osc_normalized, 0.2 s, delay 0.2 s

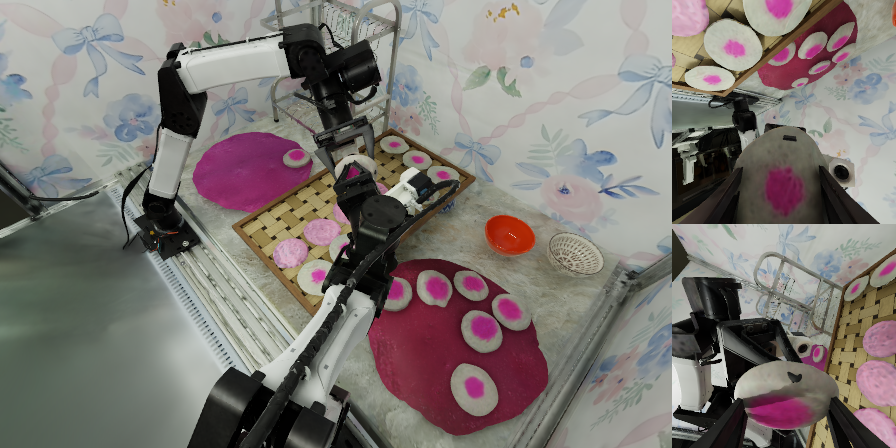R 295 -84 263, 58 81 -3, 32 -26 -91, 68. L 302 -72 262, -25 -76 -60, 80 -51 31, 65. Camera -20 -375 672, 41 46 -79, 74 -67 0

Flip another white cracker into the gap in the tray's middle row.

[0.041, -0.129, -0.107, -0.123, 0.028, -0.111, -1.00, 0.095, 0.084, 0.004, 0.043, -0.181, 0.024, -0.15]
